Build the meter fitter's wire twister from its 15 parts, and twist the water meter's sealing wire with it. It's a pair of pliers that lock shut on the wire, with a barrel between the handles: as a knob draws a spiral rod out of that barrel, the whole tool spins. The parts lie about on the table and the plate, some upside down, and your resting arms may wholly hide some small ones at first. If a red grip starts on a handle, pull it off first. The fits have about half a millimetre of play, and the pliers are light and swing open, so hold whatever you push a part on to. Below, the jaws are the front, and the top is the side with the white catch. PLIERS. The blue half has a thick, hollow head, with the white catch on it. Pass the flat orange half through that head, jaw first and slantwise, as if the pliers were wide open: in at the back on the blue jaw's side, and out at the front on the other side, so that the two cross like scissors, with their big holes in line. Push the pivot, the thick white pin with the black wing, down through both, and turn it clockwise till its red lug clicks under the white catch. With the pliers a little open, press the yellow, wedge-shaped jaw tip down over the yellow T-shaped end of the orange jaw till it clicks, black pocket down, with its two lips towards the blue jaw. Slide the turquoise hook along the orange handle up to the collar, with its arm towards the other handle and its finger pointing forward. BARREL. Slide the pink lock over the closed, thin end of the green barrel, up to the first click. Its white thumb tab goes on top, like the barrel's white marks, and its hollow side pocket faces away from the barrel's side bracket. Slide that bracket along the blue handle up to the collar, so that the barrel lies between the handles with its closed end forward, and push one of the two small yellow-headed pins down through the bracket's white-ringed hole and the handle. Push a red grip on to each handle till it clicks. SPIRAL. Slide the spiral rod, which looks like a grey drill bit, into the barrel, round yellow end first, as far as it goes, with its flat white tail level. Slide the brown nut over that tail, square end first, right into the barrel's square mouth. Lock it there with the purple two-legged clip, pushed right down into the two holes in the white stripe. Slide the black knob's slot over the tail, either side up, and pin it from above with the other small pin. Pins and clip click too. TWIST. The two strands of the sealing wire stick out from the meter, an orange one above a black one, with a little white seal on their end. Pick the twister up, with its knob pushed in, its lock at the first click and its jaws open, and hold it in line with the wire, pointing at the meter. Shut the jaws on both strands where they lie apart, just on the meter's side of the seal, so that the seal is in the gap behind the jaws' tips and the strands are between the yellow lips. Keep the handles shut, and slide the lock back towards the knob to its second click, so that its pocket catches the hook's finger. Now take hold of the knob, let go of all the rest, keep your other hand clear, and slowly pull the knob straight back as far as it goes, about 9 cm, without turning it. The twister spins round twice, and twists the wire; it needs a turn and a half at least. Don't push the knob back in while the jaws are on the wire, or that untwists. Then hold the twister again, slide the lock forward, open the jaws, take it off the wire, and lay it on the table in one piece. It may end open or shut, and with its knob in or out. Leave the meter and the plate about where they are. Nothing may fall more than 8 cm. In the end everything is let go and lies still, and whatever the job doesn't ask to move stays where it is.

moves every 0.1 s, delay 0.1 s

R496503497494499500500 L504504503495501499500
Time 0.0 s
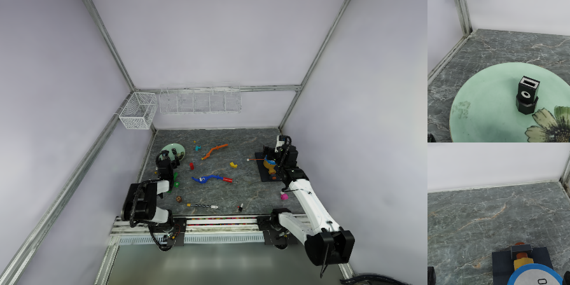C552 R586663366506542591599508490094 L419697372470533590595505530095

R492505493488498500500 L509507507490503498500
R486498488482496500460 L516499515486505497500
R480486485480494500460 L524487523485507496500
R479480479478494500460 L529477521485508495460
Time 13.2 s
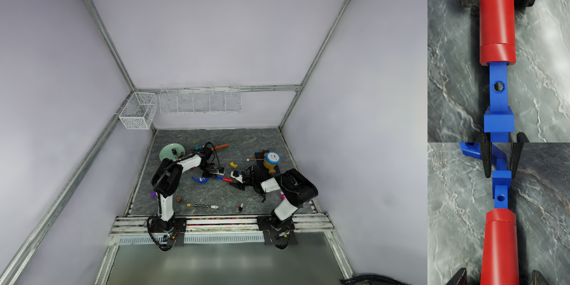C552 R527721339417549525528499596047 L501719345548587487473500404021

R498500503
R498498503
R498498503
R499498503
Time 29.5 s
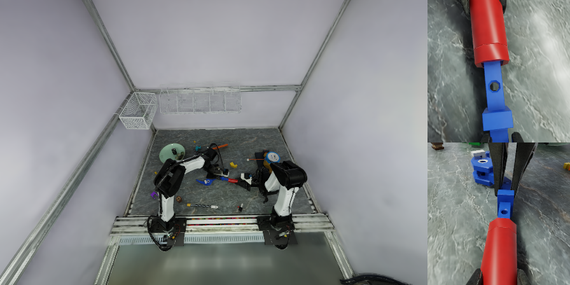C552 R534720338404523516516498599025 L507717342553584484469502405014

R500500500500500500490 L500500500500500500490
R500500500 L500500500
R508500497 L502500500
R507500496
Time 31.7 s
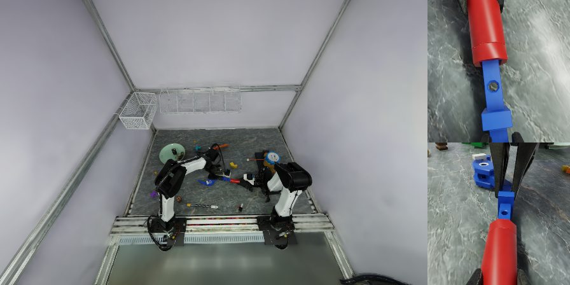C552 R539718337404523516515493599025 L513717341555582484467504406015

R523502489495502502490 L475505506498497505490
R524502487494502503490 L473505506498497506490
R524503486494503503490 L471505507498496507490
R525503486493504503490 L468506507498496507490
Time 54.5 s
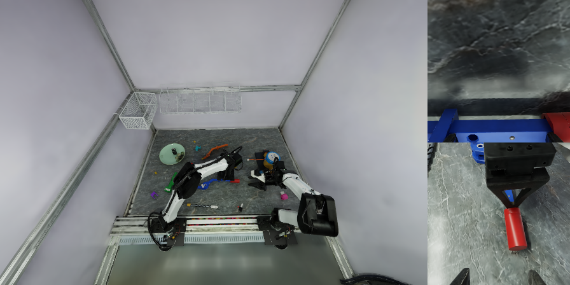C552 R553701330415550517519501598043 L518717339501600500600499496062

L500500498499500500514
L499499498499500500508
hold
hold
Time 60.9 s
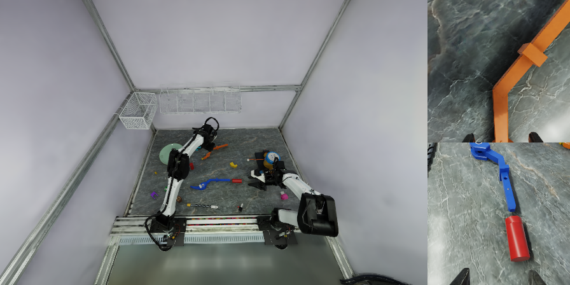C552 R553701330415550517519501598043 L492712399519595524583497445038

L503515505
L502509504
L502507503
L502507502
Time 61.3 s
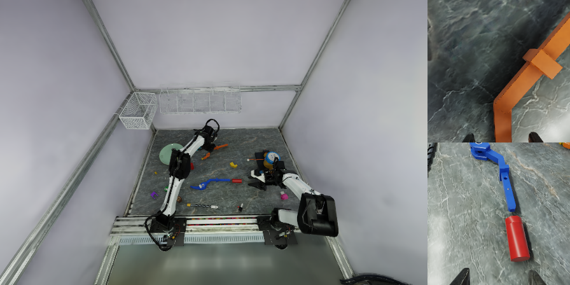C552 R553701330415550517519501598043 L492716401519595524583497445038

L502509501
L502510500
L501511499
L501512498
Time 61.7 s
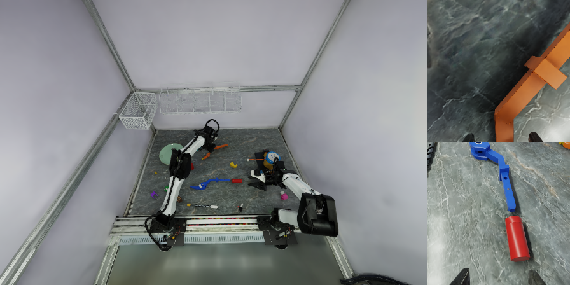C552 R553701330415550517519501598043 L493718402520595525583497445038

L501510497
L500509496
L499509495
L499509494497500501500
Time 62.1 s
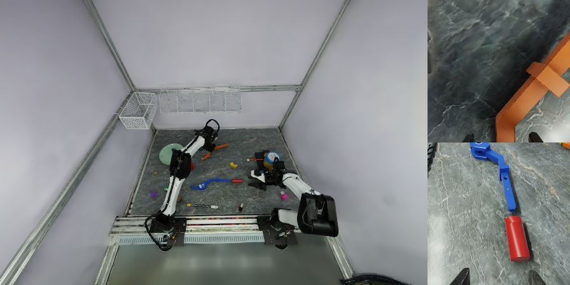C552 R553701330415550517519501598043 L493718403520594526583498445038

L499509494497500501500
L499509494497500501500
L499507494
L499505495
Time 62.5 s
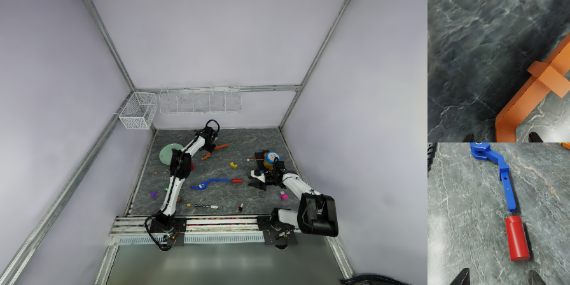C552 R553701330415550517519501598043 L493719402520595525583497445038

L500503496
L500501498
L500501498
L500501498
L500501498
L500501498
hold
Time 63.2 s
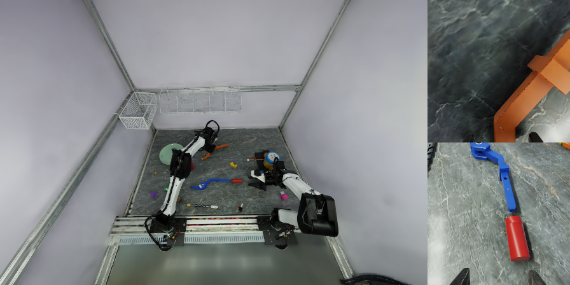C552 R553701330415550517519501598043 L493720401519595524583497445038

hold
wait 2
R499499505496504501500 L500499500500500500463
R499497511492508502500 L500499500500500500463
R496494519487513504500 L499490498499500501486
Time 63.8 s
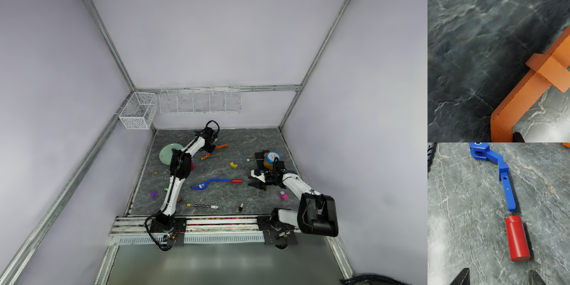C552 R553701331415550517522504597043 L493720401519595524584497445013

R494490524484516506500 L498482496498500501488
R492488526484517507500 L491468495499500500488
R492486527485517507500 L487457498502500498488
R494486524488514506500 L487454499503500497490
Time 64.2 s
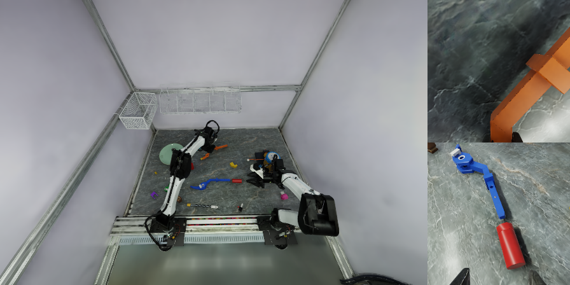C552 R551699336415548521535523591043 L491719398518597519584495445013

R494485523490513506500 L479444499507500495490
R494484523491513506500 L473437497510500494490
R493484522492512506500 L470437494511500493490
R492483521492512507500 L471439494513500493490
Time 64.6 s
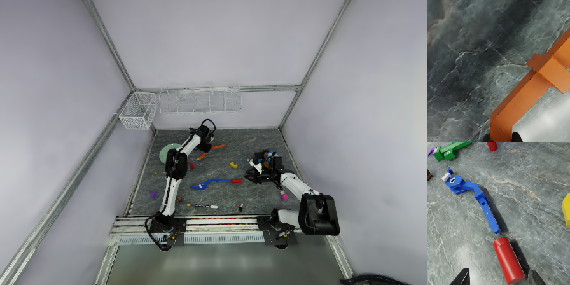C552 R549697340415546525544538582043 L482710394519596518585493447013

R492481521493512508500 L474446492513500493490
R492481521493512508500 L475452489512501493490
R492480521493511509500 L477454486514501493490
R491480520493511509500 L477454485516502492490
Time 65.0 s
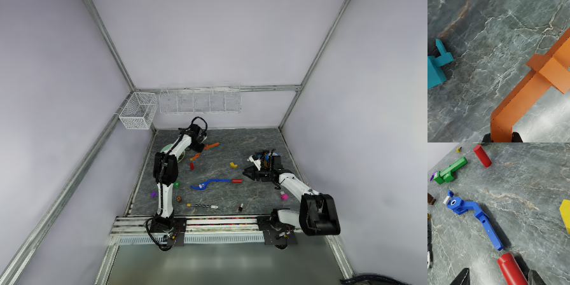C552 R546694344414542528548551571043 L472701388523595523586492449013

R491480519494510509500 L478454484517502492490
R490480518493510510500 L480454484520503492490
R490479518492510511500 L481457483523503492490
R491481517493509510500 L485463485522503493490
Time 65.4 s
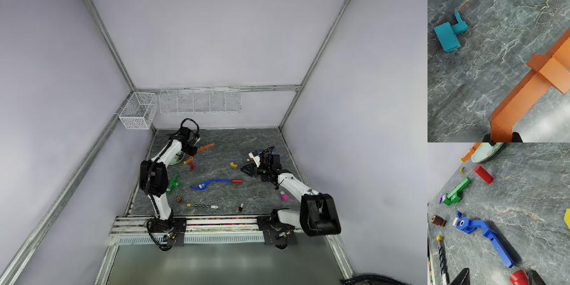C552 R543690347412537531548564559043 L463695377528591531585491449013

R489481517491509512500 L488465485526504493490
R488480517489510513500 L489467486530506493490
R486479516487510515500 L492471486533507493490
R486478515487510516500 L495468492536508494490
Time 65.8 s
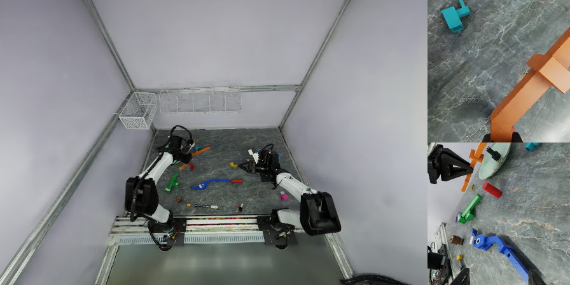C552 R539686350411532532544578545043 L458693365533584544584495446013

R486479514486509517500 L502466503538509495490
R486479512485508517500 L505465508539509496490
R486478511485507517500 L508463513539510496490
R486477509485507518500 L509460514539510497490
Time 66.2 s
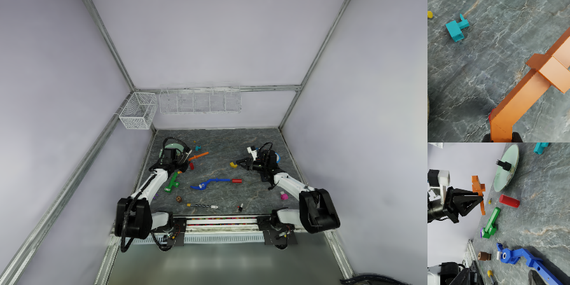C552 R534682352409524532533591524043 L457693360540570560580505441013

R487477507485506518500 L512455517540510498490
R487478505485505518500 L514451517540511498490
R488476504485504518500 L516447517540512498490
R488476503485504518500 L518445516540512499490
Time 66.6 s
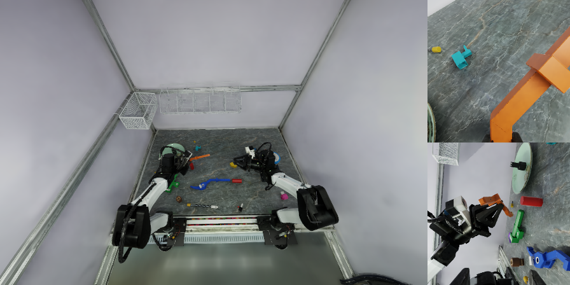C552 R530678353406516531518598502043 L460691361546553571575518437013

R488476502486503518500 L522443515540513499490
R488476501486503518500 L524442513540513499490
R484479503490503515500 L529443511539515499490
R480481506494503512500 L531446510538515499490
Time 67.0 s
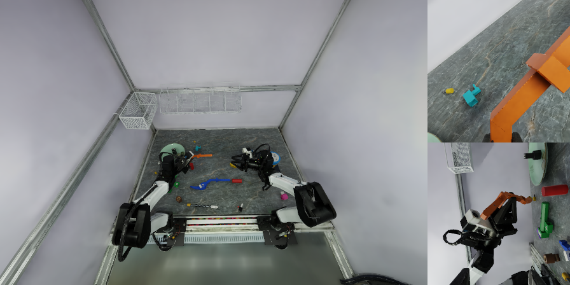C552 R525675352405509529503598481043 L465685363555533577569534436013

R478484508500503508500 L535449508537516500490
R478485511505503505500 L537450506537516499490
R486480511509504505500 L542453503536517499490
R493477510511504504500 L544455501535518499490
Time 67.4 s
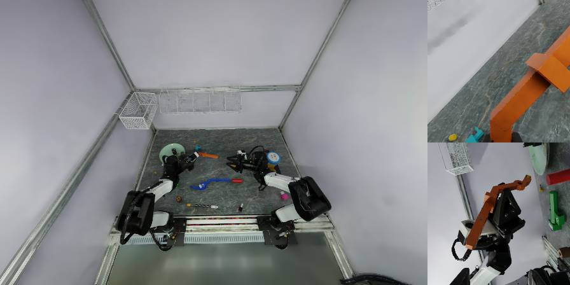C552 R518677352404509526501596472043 L475681366567518572558548435013

R499478508511504504500 L543459498532517498490
R500479508511503504500 L538459499529515498490
R500479507511503504500 L532458500527512497490
R499479507511503504500 L526459500525510496490
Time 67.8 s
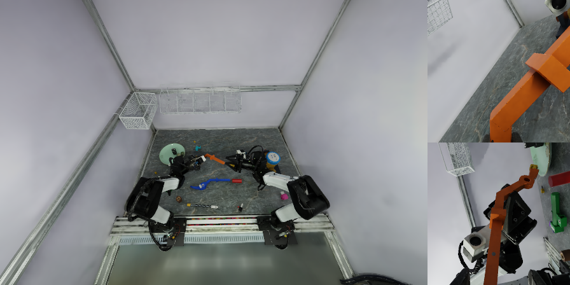C552 R517677352404508527500596472043 L487682365578509562547558433013

R500479507510503504500 L519462500521507496490
R499481506509503503500 L515467500518505496490
R500486504507502503500 L513468501516504496490
R500491502505501502500 L513471501514504497490
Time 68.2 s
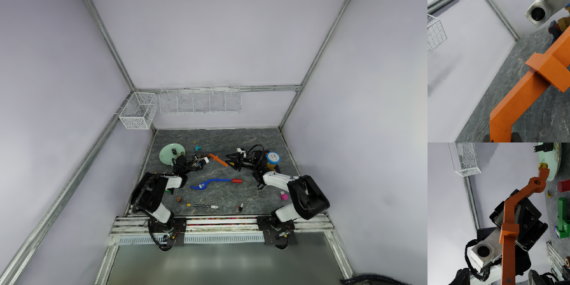C552 R517673354405504530497598478043 L492681364581505558543562435013

R500494500503500501500 L512473502513504497490
R500498499 L512473501513504497490
L512475502513504497490
L512475501512504497490
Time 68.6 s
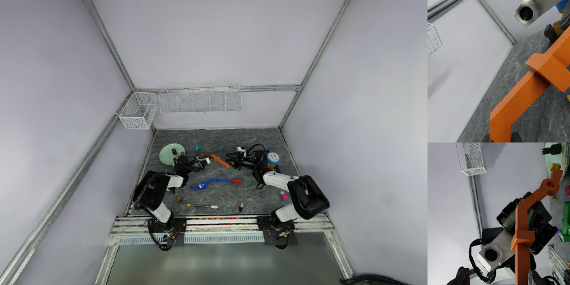C552 R517671354405502530496598481043 L494682364583505556541563434013

L509473502512503496490
L507471502512502496490
L506470503512501496490
L505471503512501496490
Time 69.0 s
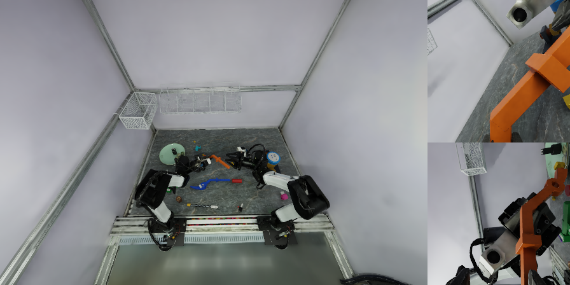C552 R517671354405502530496598481043 L495683363584505554539563433013

L505471503512501496490
L504471503512501496490
L504475502510501496490
L502482501507500497490
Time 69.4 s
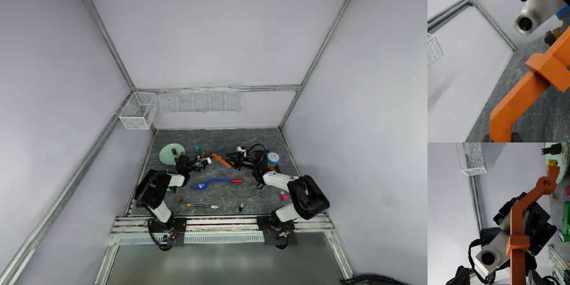C552 R517671354405502530496598481043 L496677364584498554541567438013

L501490500504500499490
L500496500
L500498500
hold
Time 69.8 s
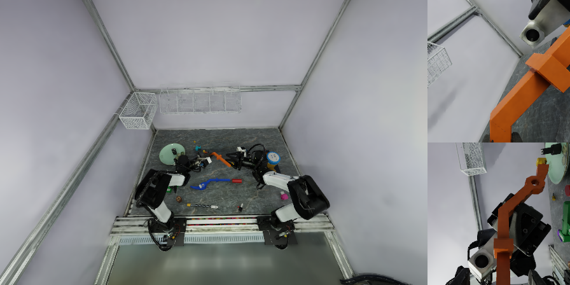C552 R517672354405502530496598481043 L497676364584497553541568440013

hold
R496499501501500501500
R493499503502500502500
R487500505503500502500
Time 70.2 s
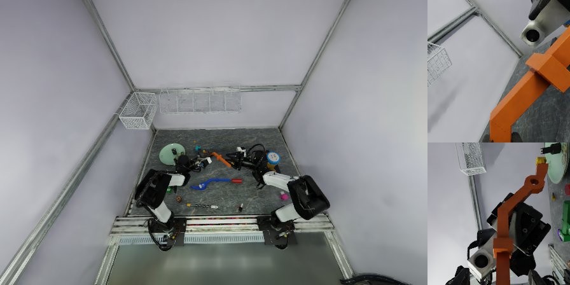C552 R517671353404502529496598481043 L497676364585497553541568440013

R486502509502500502500
R487504511
R490504510
R491502509
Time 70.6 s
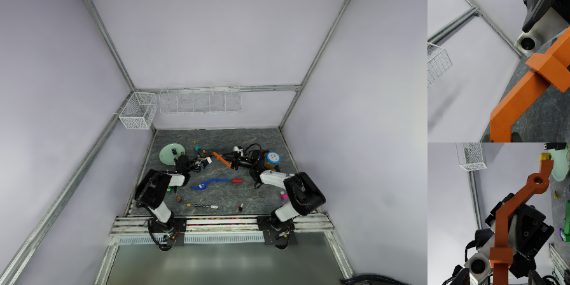C552 R512672355404501528496598483043 L497675364585496553541569440013

R491502508
R492503508
R492504507
R492504507
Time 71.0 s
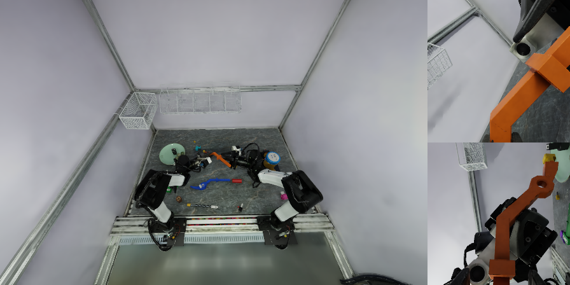C552 R510672355404501528496599483043 L497676364585497553541568440013

R495503507
R497503507
R499504506
R499504506
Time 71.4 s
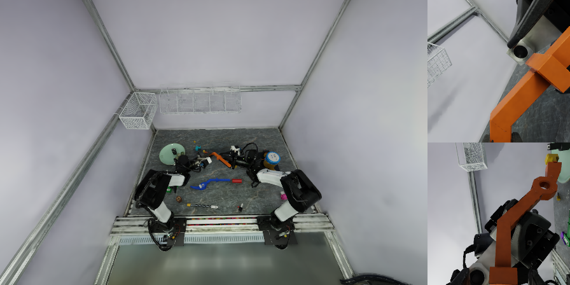C552 R508671355404500528496599484043 L497676364585497553541568439013

R499504505
R499504505
R499504504
R500501503
